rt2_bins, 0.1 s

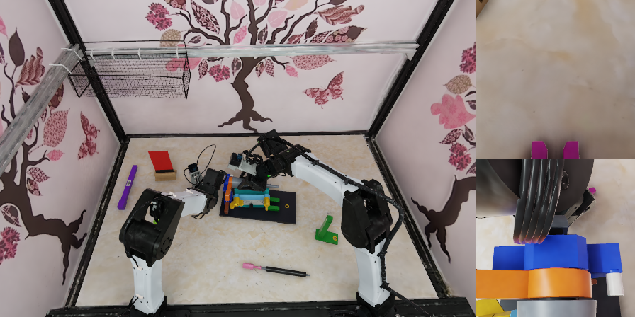R 390 40 142, 9 68 -73, 99 -15 -1, 33. L 437 204 22, 64 28 -71, 41 -91 1, 49. Camera -126 64 894, 64 -1 -77, -3 -100 0

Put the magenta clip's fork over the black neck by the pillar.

0 128 128 128 128 128 128 255 128 128 128 128 128 128 124
